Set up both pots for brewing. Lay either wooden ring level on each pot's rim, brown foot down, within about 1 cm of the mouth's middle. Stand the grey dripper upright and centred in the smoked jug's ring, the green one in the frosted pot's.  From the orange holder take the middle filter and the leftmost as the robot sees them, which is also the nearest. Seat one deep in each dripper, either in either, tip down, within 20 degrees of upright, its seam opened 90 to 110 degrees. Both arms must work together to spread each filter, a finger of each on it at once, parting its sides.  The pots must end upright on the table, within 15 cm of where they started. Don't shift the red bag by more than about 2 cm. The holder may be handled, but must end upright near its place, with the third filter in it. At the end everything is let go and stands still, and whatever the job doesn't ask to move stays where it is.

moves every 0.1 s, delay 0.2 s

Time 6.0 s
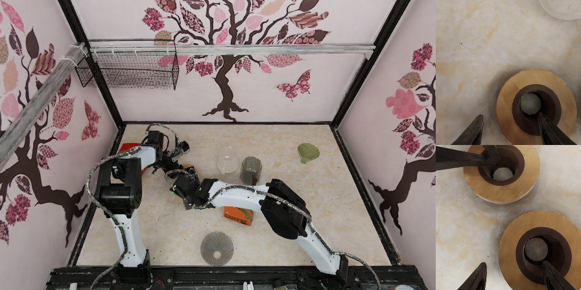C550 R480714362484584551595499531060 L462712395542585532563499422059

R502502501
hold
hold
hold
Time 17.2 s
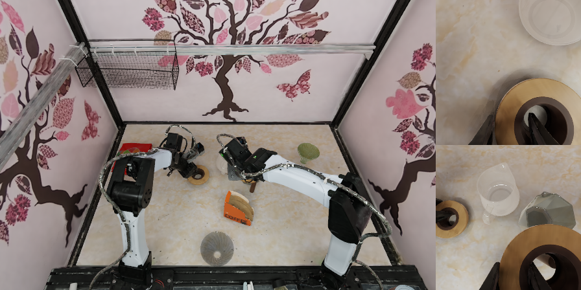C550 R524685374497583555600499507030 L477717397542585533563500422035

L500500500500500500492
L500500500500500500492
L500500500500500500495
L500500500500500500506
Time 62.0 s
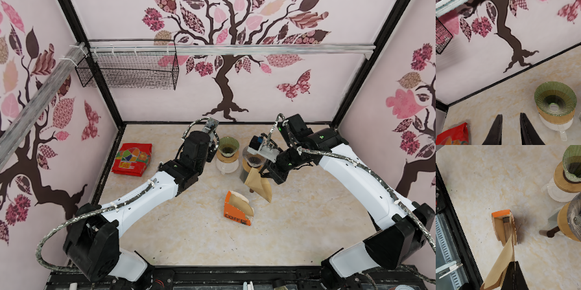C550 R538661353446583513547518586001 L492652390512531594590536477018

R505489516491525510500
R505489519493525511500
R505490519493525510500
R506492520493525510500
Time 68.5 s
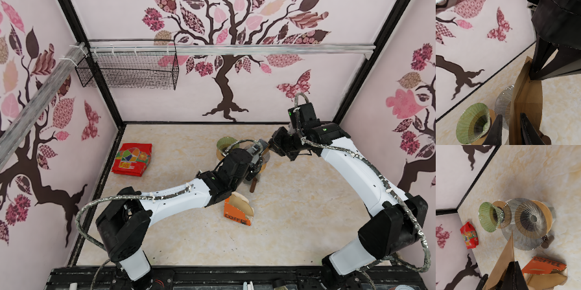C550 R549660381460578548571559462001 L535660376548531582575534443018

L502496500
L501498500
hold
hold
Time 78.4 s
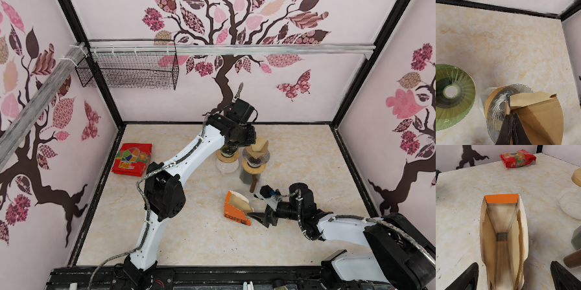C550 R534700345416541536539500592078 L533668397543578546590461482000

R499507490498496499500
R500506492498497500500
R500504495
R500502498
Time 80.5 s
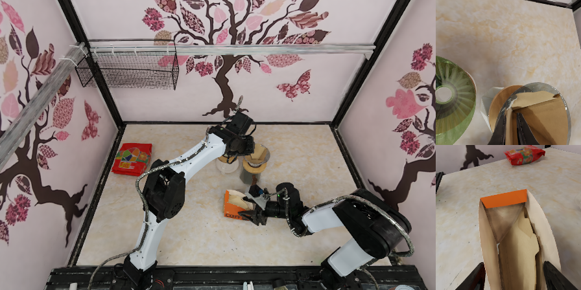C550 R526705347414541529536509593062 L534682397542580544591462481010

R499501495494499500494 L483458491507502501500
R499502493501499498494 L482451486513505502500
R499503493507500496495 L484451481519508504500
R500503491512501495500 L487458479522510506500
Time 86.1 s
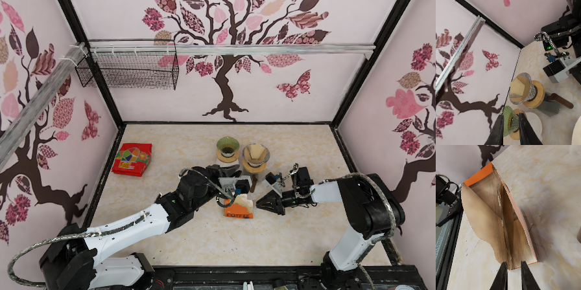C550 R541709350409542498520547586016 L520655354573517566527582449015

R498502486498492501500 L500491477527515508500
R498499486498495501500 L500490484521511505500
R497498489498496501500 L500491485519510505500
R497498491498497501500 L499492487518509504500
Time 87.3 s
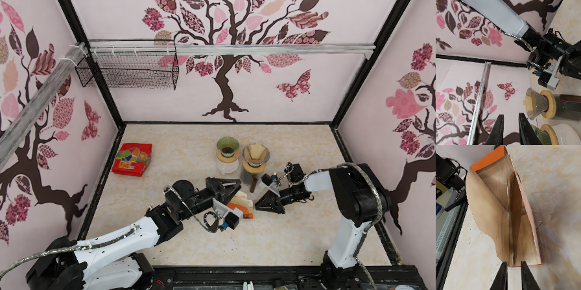C550 R540711348411543486508546588016 L520655341588505547501599487015

L498497498506502501500
L498498499504501500500
L498498500
L498498500
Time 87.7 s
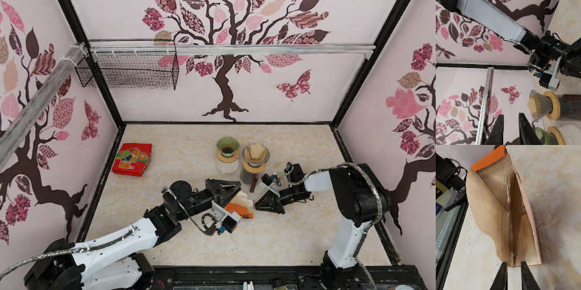C550 R540711348411543486508546588016 L520655339590504543499600493015

L498498501
L499498500
hold
hold
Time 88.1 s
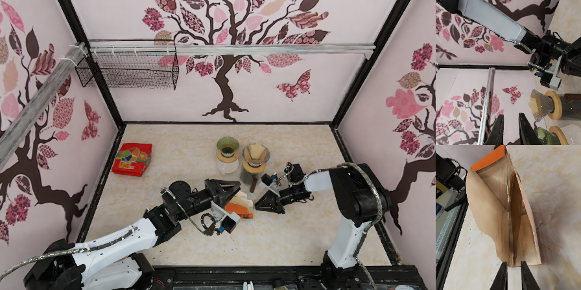C550 R540711348411543486508546588016 L520655339590503543499600495015

hold
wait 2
R495503498499499499500
R490505495500498498500
R487507495
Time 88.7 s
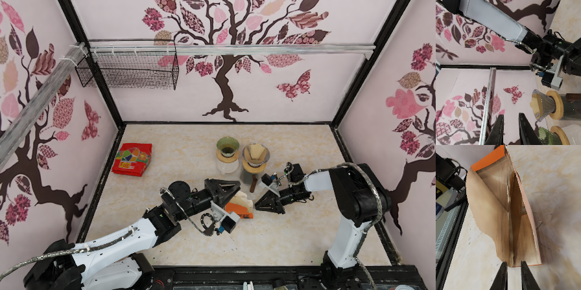C550 R540711348411543486508546588016 L519654339590503543499600496015

R489509497
R492510499
R493511500
R495510500
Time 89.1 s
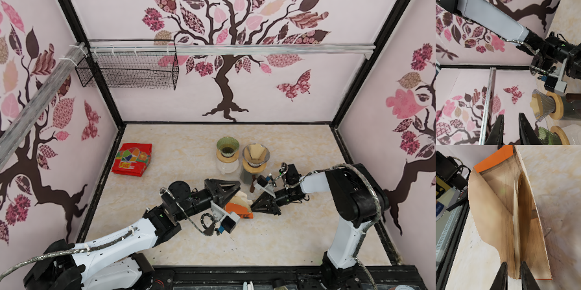C550 R536711346411542483505547588016 L519654339590503543499600496015

R498510501500501497500
R501509501500502497495
R502510501500502497495
R502510501500501497494
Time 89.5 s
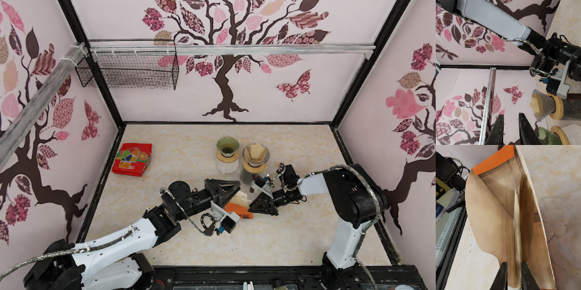C550 R534711346411542483505547588015 L519654339590503543499600496015

R503510500500501497495
R503509500500501497495
R502507500501501498495
R501504500
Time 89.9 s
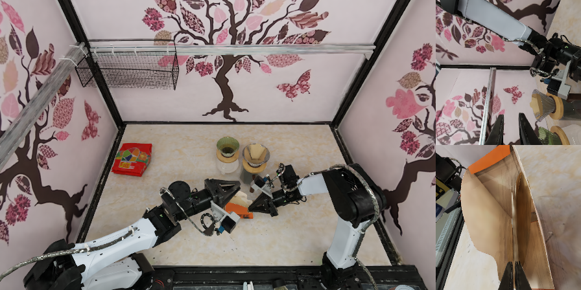C550 R534712346411542484506547588003 L519654339590503543499600496015

R501503500
R501503500
R501502500500500498506
R507498499503500498500
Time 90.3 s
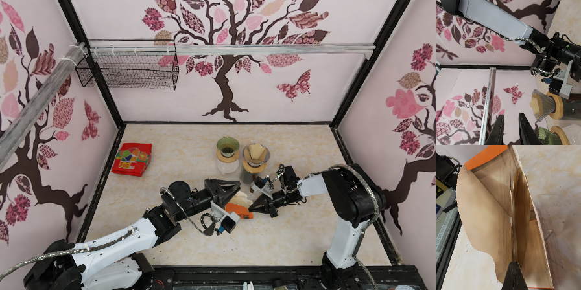C550 R534713346411543484507546588000 L519654339590503543499600496015

R513494498506500498500
R518490497509500498500
R522487496510500498500
R516489497508500499500
R509491497505499500500
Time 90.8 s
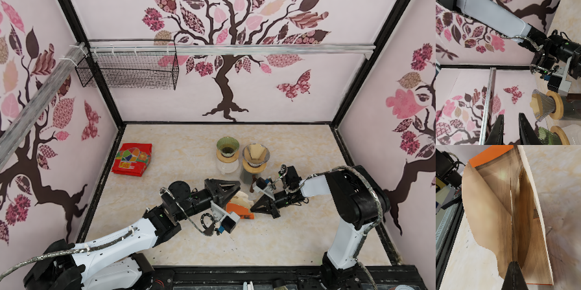C550 R536712346412545486507542590000 L519654339590503543499600496015

R503492497503498501500
R502492498502499502500
R501492499
R501492500
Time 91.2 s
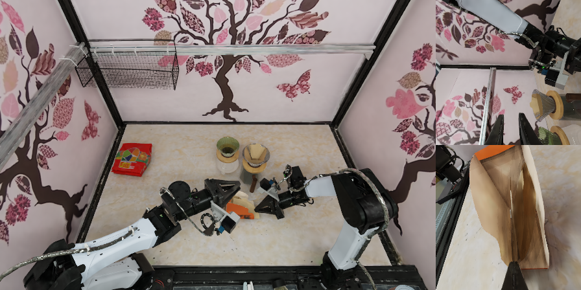C550 R539712345413547488508538592000 L519654339590503543499600496015

R501492500
R500493500
R500495501
R499497500
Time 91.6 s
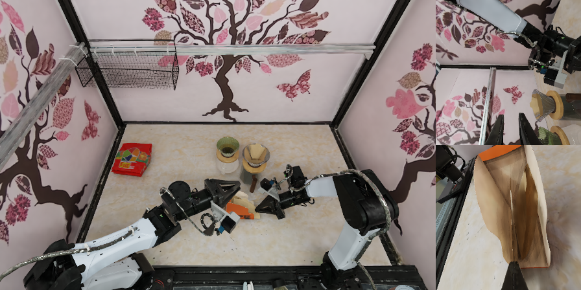C550 R540711345413547488508537592000 L519654339590503543499600496015

R499498500
R499498500
R498498500
R499498500
R499498500
hold
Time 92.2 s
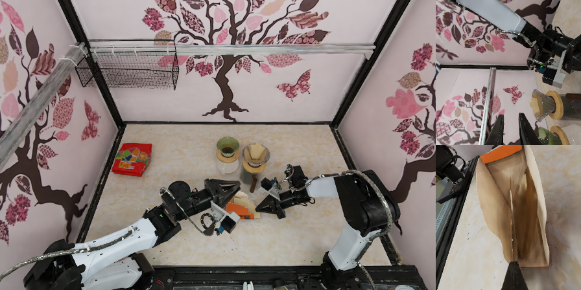C550 R540710345413547489508537593000 L519654339590503543499600496015

hold
hold
hold
hold
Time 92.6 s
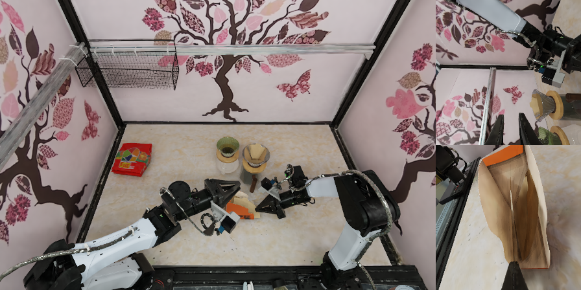C550 R540710345412546488507537593000 L519654339590503543499600496015

R504492503
R508483505
R512469506
R512457505
R508466500
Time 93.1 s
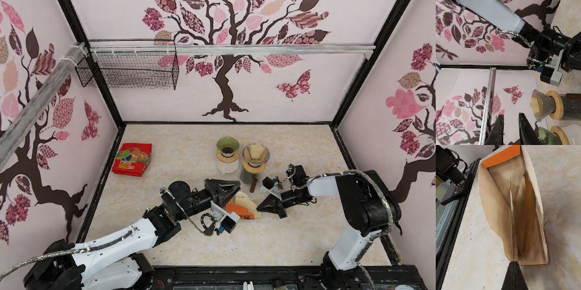C550 R542708346412546489508538592000 L519654339590503543499600496015

R508467495
R509466492496498499500
R510463495497498499500
R508456497501499499500
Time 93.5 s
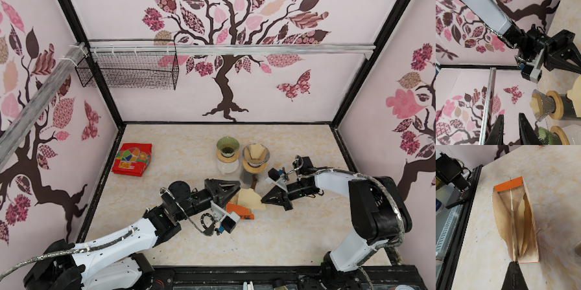C550 R544697348412546490508535593000 L519654339590503543499600496015

R506455495502499498500
R505456494503499498500
R502455498507499497500
R500457500510500496500
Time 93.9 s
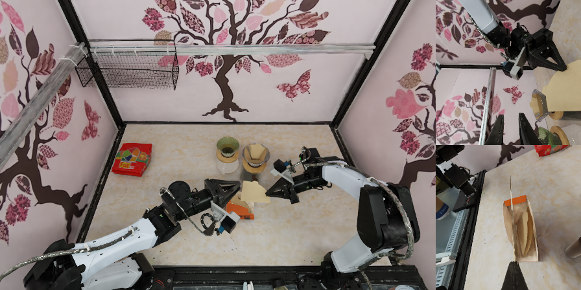C550 R547684349411546492507531595000 L519654339590503543499600496015

R498458501512501495500
R496458504516502493500
R494458506519503492500
R495472505514502492500
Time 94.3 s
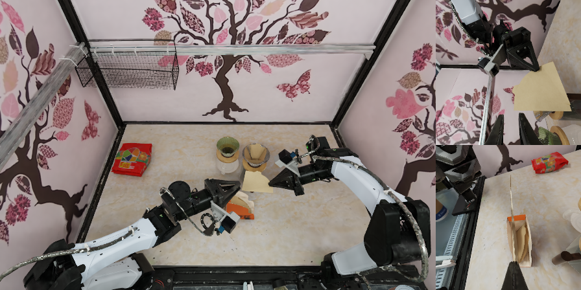C550 R547669350411546498508518598000 L519654339590503543499600496015

R495479510516503492500
R495483513519504492500
R493485516524505491500
R492483517528505492500
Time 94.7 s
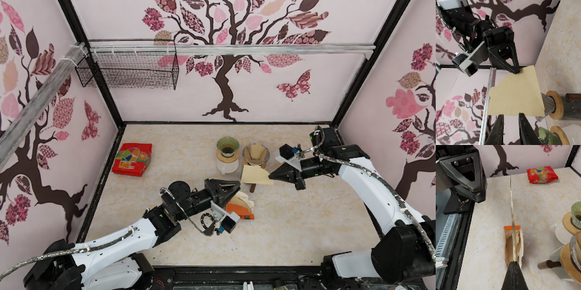C550 R545659350413549506508502600000 L519654339590503543499600496015

R493488519529506493500
R493496521529507493500
R493500523529507493500
R493498525530507493500
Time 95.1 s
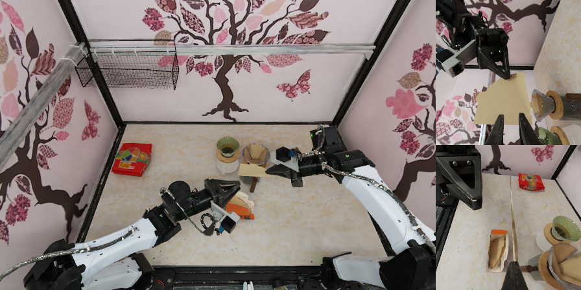C550 R542654351415550518508477597000 L519654339590503543499600496015

R493494526532508494500
R493492526534508494500
R493490526535507495500
R493487527536507495500
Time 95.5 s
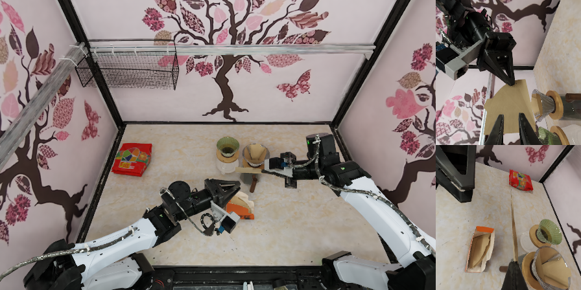C550 R539657354419549531507455589000 L519654339590503543499600496015

R493485528537508496500
R493484526537508496500
R493482526538508497500
R493479526538508498500
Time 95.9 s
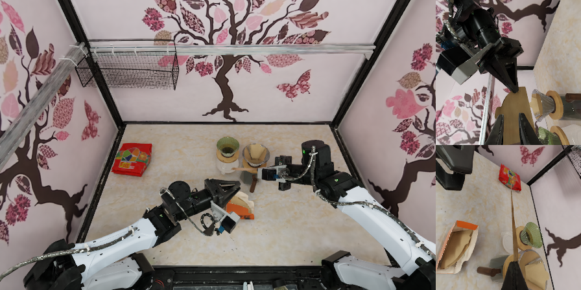C550 R536659357421544544504433574000 L519654339590503543499600496015

R494478526538508499500 L499500508
R494476525539508499500 L498501516
R494475524537507500500 L498500521
R494475522534507500500 L500495519
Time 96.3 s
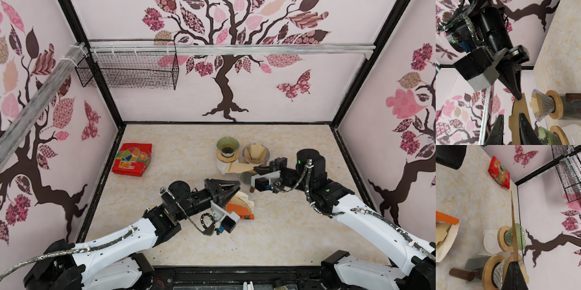C550 R533661360424535555500416554000 L519655340590504544498600495015

R495476521530507501500 L502485514504503497500
R497476517523507502500 L504478508505503495500
R498477515521507503500 L504476507506503495500
R499479513519507503500 L504479507505503495500
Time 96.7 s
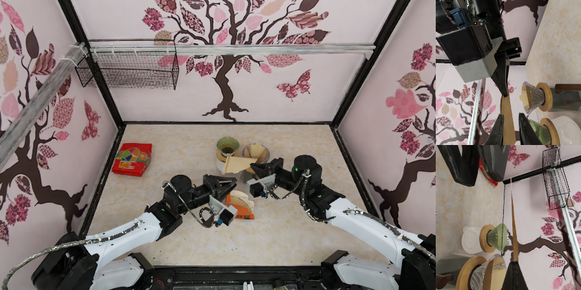C550 R531661363425523561497405532000 L517661347589509545495599490015

R498482512519506502500 L503481510505502496500
R498483512518506502500 L503481510505502496500
R498482512519506503500 L503480510505502496500
R500482511516506503500 L503480508505502496500
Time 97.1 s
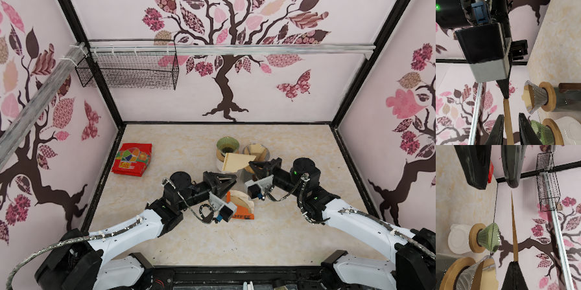C550 R530661365425517564495402520000 L517660349589508545495599491015

R501481509513506504500 L504481505505502496500
R502479508511506504500 L504482502505502496500
R502480507509506504500 L504482502505502496500
R502483507507506504500 L503482502505502496500
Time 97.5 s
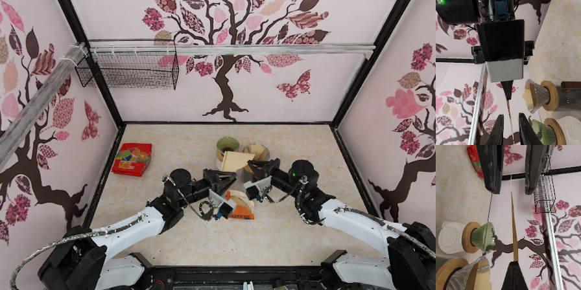C550 R529661366425512565494401512000 L517660351589508545496600491015

R502485507506506504500 L503483502504502497500
R502486506506506504500 L502485502504501497500
R502489506504504503500 L502490501503501498500
R502493504503503502500 L501497500
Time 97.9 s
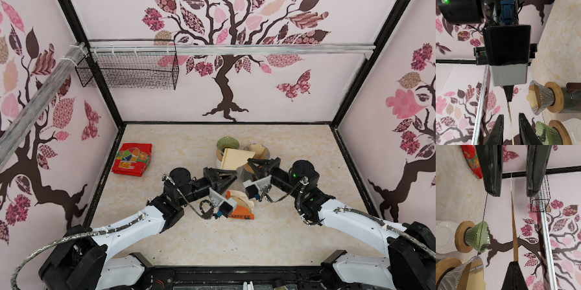C550 R529659367426509567496400508000 L518657351590505544498600493015

R501497502
hold
hold
hold
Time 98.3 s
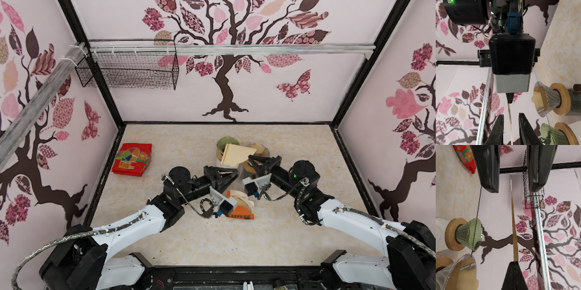C550 R530656368429505570498400505000 L518655351590503543499600495015

R499502499
R499502499
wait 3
L499500505
L499500509
L500501511500499500500
L501501509
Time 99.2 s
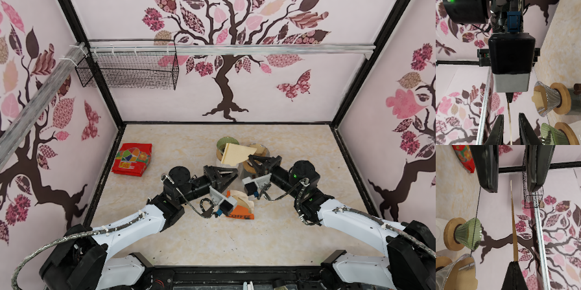C550 R530656368429504570498400504000 L518655352590503544499600495015

L501500506
L500498506
L500498506
L501499506501500500500
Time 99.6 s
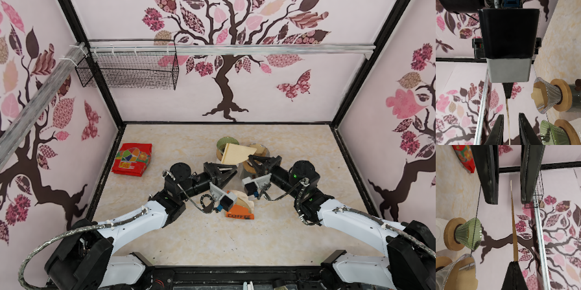C550 R530656368429504570498400504000 L518656355589503545499600495015

L501500504
hold
hold
hold
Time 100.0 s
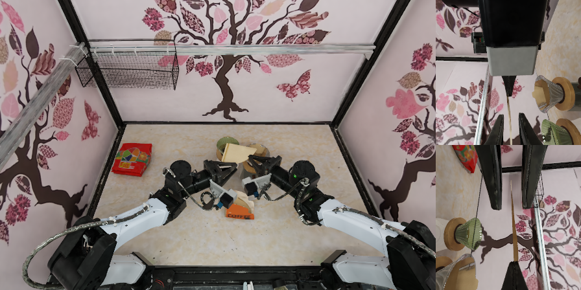C550 R530656368429504570498400504000 L518655357589503545499600495015

hold
L501500499501501500495
L500500499501501500495
L500500500501500500494
L500500500500500500495
L500501500500500500495
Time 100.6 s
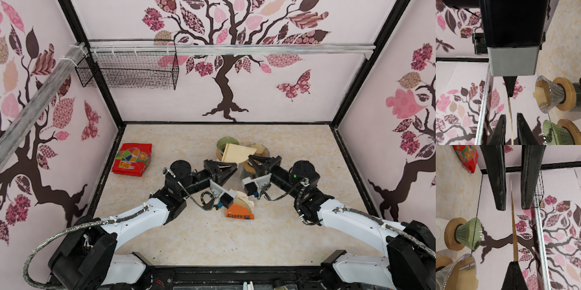C550 R530656368429505570498400505000 L518655357589503545499600496009

hold
hold
hold
hold
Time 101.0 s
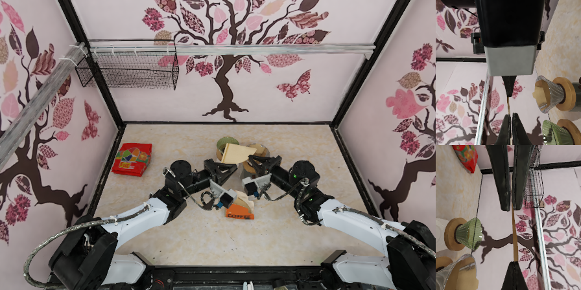C550 R530656368429505570498400505000 L518656357589503545499600496001

R501497503500500500540
R502494506500500500540
R504490512500499500523
R505484518
R504476516503499502500
R502471510504499502500
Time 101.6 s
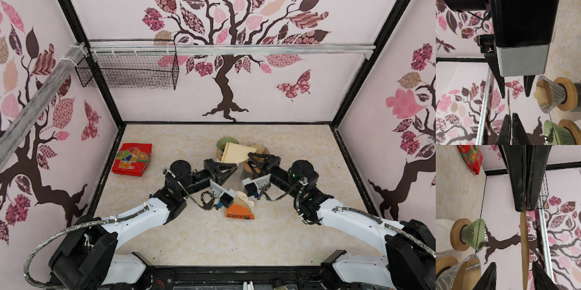C550 R530658369428508569496400508040 L518655357589502545500600496001

R500470504504498502500
R501469504503499502500
R503467504504500502500
R504466503504501502500
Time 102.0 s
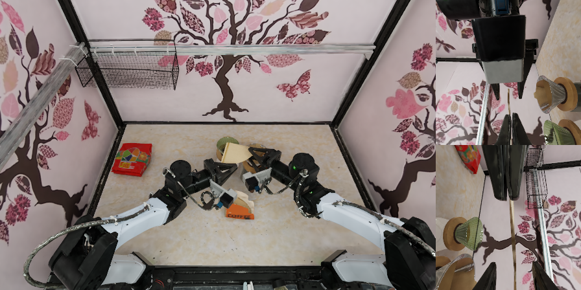C550 R530655372427508568496400508040 L518655357589502545500600496001

R513469494504501502500
R521473486504501502500
R517478481498500503495
R507489479491499504495
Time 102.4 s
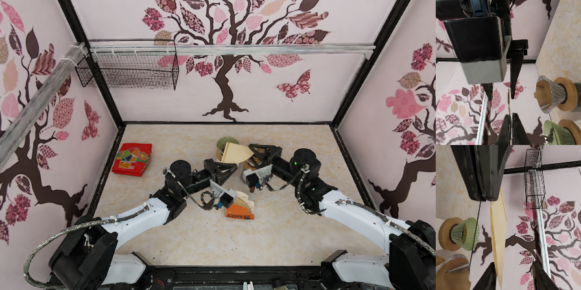C550 R531651371427509568496400509040 L518655357589502545500600496001

R495502481481499504492
R488507483476499505492
R485502483475499506492
R487495485475501507492
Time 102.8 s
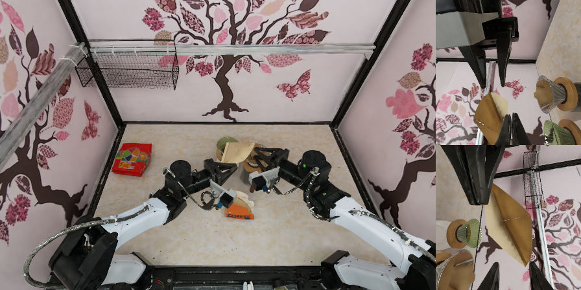C550 R532649365426513566498402518031 L518655357589502545500600496000

R487493497483503506492
R485494508490503504492
R484495517495504503492
R482491519497504502492
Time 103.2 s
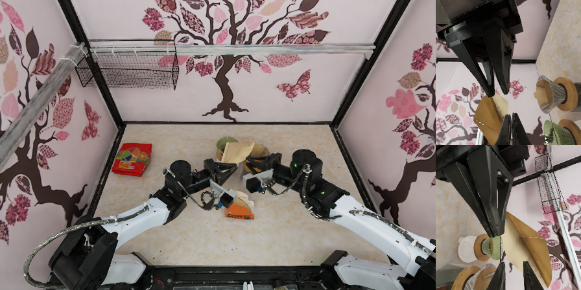C550 R526652360423524559501408539019 L518655357589502545500600496000

R483477515499504502494
R484466512500504502495
R483462511499504502495 L502501497
R481459510499503503495 L504503496
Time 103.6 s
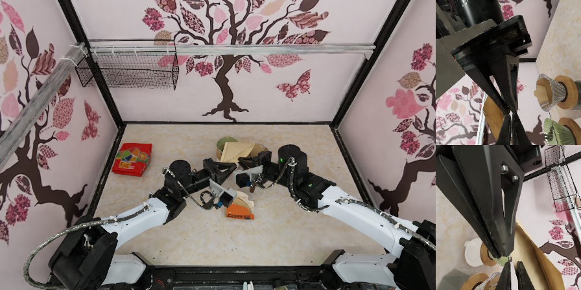C550 R521656364426532559498412547008 L517655358589502546500600497000

R477459510498503503495 L506505493499504501500
R472457508498502505495 L509506490499506501500
R470457507499502507506 L511506487499508501500
R468457505501500510500 L514507483499510501500
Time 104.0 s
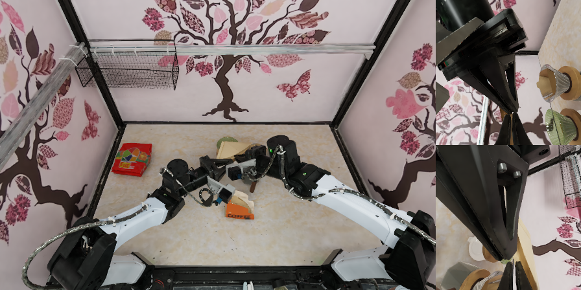C550 R518655367432544559491416554005 L514654362585501553501600497001

R479453496503499513500 L517507480499512502500
R488450490505497515500 L519507478499514502500
R493446486506496516500 L519506477499514501500
R493446486507495516500 L519506478499514501500
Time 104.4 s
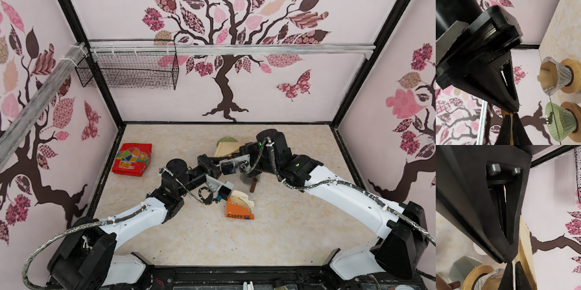C550 R516656369439552559489420559005 L513654364583501556501600497001

R493445486508495517500 L516506481499513502500
R492446488508495517500 L511508485498510502500
R492446489509495517500 L509510489497508502500
R492445491510495518500 L506510492497506502500
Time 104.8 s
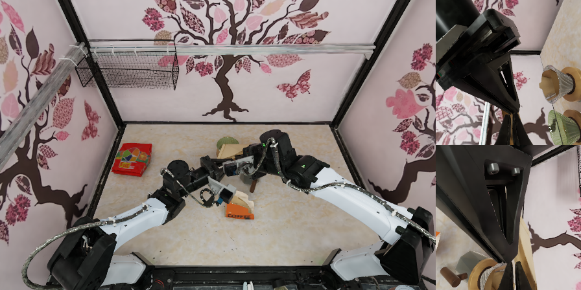C550 R519654366440555558488422561005 L516653360586499551502600499001

R491445492511495518500 L504510496497504503500
R491444494511495518500 L501510499496502503500
R492442495512495519500 L500509501497500502500
R491440496512495519500 L499509503497499502500
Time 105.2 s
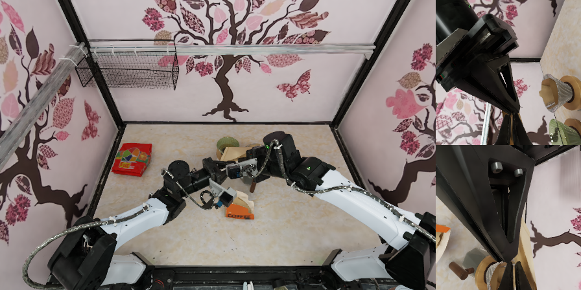C550 R521655363440557557487423563005 L518653357589499545502600499001

R490440498513495519500 L498508505497497502500
R488440500513496519500 L496507506497496502500
R488439501513496520500 L496507507497496502500
R487438501514496520500 L496506507497496502500
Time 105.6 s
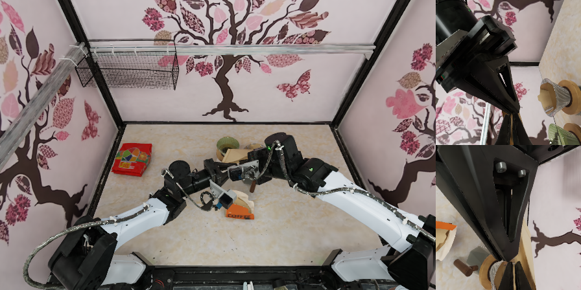C550 R522655361440558555486425564005 L519653356591499542501600499001

R487438501514496520500 L496506507498496501500
R487439501514496520500 L496506507498496501500
R486442502513496519500 L495508508497495501500
R485447504512496517500 L494511509496494502500
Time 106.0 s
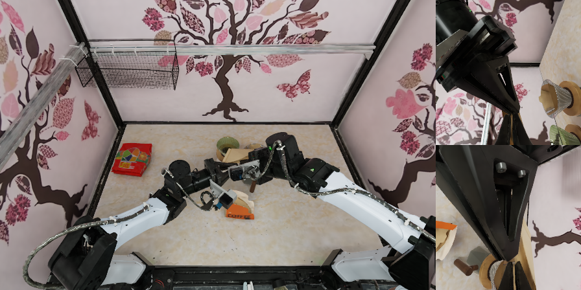C550 R523654361440557556487424564005 L519652356591498541502600500001

R485452505512497516500 L493515510495494503500
R485455506512497515500 L493517511494493504500
R485458507512497514500 L494519511493493504500
R486460508511498513500 L494522512493493504500
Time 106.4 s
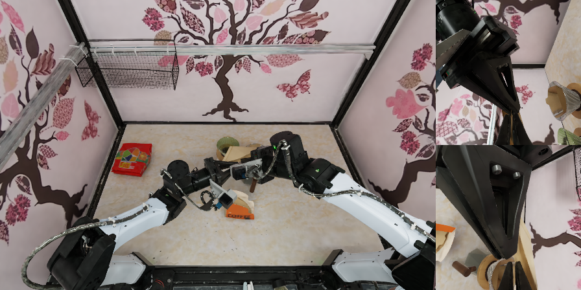C550 R523651360437554556489423563005 L519649355592495540504600503001

R487464507511498512500 L495525512492494505500
R488469507510499511500 L495527511491495505500
R489474507509499509500 L496530510490495506500
R489475507509499509500 L496531510490495506500
